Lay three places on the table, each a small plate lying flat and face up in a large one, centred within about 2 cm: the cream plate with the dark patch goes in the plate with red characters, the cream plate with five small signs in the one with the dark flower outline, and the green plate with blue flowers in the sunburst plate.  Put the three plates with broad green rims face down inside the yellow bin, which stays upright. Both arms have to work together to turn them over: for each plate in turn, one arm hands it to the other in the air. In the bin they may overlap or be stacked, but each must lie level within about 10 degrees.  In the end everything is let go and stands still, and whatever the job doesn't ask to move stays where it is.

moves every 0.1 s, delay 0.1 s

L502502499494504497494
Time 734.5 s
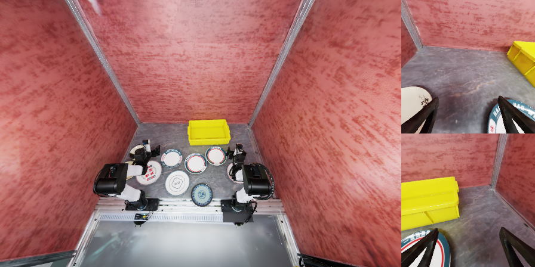C551 R570704377517522596598504482091 L408707383508533594599490495092

L503503497488508494494
L505503497483512492492
L507500497481514491494
L511506494478516490491
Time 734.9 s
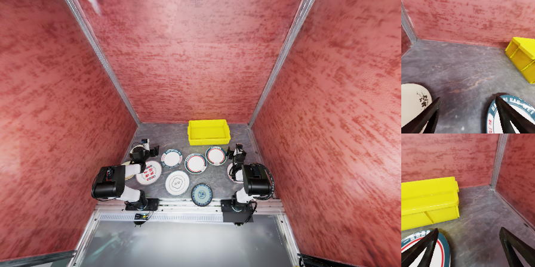C551 R570704377517522596598504482091 L408707384516542589598484490082

L513513489475517489494
L514514486474517489492
L514514486474517489494
L514516485474517488491
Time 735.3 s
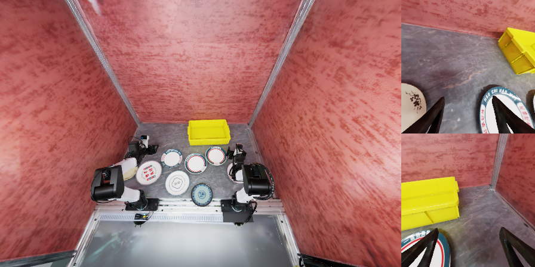C551 R570704377517522596598504482091 L409707383531557576594473481071

L514517483473517488494
L514515481474517488491
L514512481474517487494
L514510480475517487491
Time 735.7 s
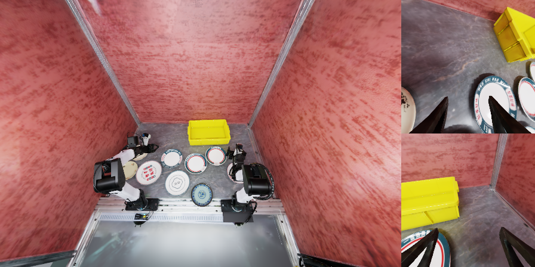C551 R570704377517522596598504482091 L411710382544568559589461477061

L513509479474517487494
L514507477474517486492
L514505477474516486494
L514504476474516485491
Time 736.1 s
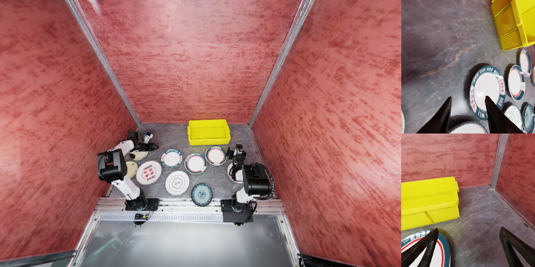C551 R570704377517522596598504482091 L412713381557574535582449475051

L514502475474515485494
L513500474474515485492
L513498473473515484494
L513499474474514485492
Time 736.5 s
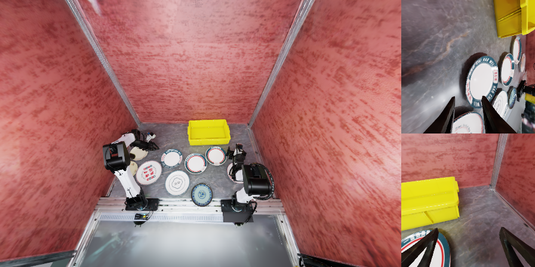C551 R570704377517522596598504482091 L414716380568573508572436475039

L513500475474513485494
L512502475479509487500
L511501479484505489500
L509500481488503492500
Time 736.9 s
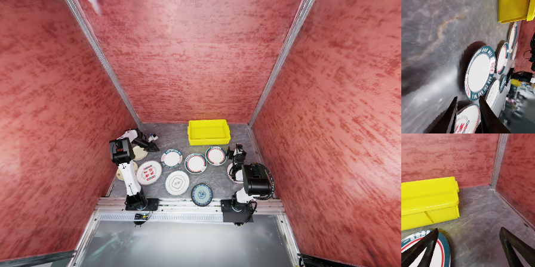C551 R570704377517522596598504482091 L415720376573568489565427479034

L508499487491501493500
L507502489491501493500
L507503490492500494500
L507504491492500494500
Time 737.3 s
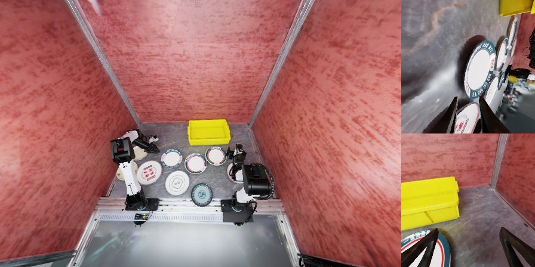C551 R570704377517522596598504482091 L415722375573567486564426480034

L507502492493500494500
L506501492493500494500
L506499492493500494500
L506497493494500495500
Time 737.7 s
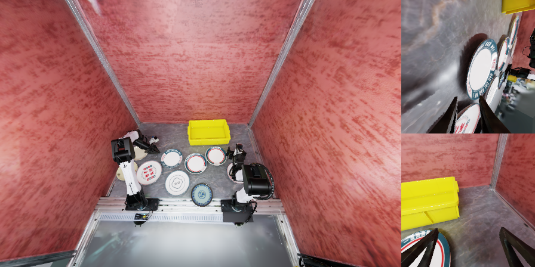C551 R570704377517522596598504482091 L415724375574566485563425481034

L506495493494499495500
L506495493494499495500
L505495493494499495500
L504496494495500496500
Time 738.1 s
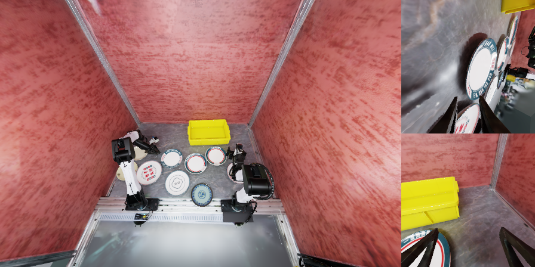C551 R570704377517522596598504482091 L416724374575564484561423483034

L503496496496500498500
L502497498
L501498499
hold
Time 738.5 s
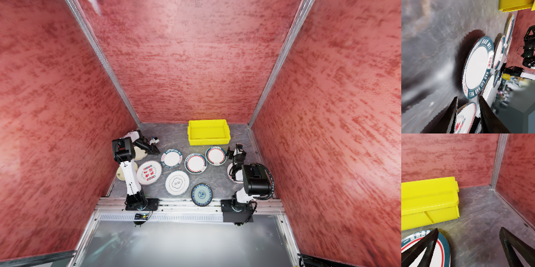C551 R570704377517522596598504482091 L417723373577562482560421485034

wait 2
L500508500
L502515499500499500500
L503521499
L504526498
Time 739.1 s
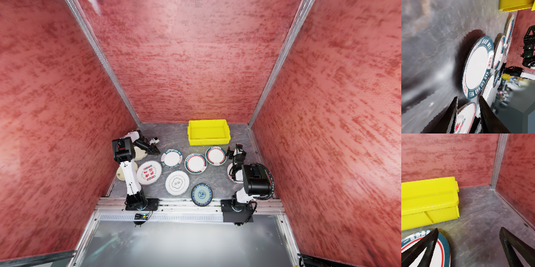C551 R570704377517522596598504482091 L417724373577561482560421485034

L506525499
L506522499
L509517499
L511514499
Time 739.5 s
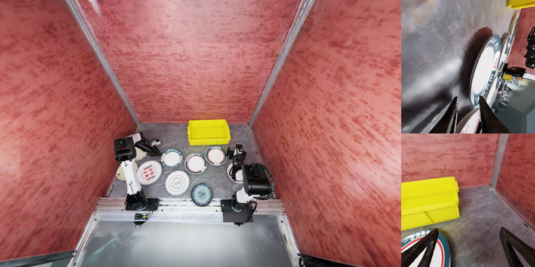C551 R570704377517522596598504482091 L419730372577561481559421486034

R492495501495501506500 L515512498500499501494
R485491501490503512500 L517511497501499501494
R479483502486505516495 L518511497501500502494
R479482502484507519495 L517511497503501504500
